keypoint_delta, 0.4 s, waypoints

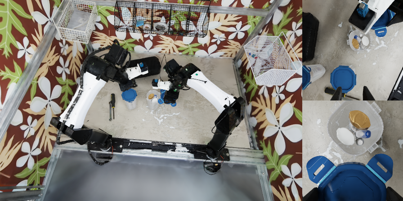R 104 762 432, -26 96 5, 25 1 97, 85. L -71 627 424, 45 85 27, 36 11 -93, 26. Camera 944, 1 88 47, 100 -2 0

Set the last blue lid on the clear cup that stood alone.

R464499512496500512505498501 L500500500498499505502500496
